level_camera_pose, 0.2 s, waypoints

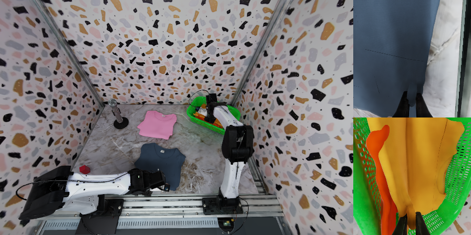R 258 677 568, 24 87 44, 44 -50 75, 9. L -133 763 169, 6 95 30, -18 30 -94, 9. Camera 798, 1 77 64, 100 -1 0
R564669392524587544544450575009 L467691292506595530482530406009

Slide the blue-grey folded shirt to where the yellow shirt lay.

R564670391525587542543451576026 L467691292506595530482530406035
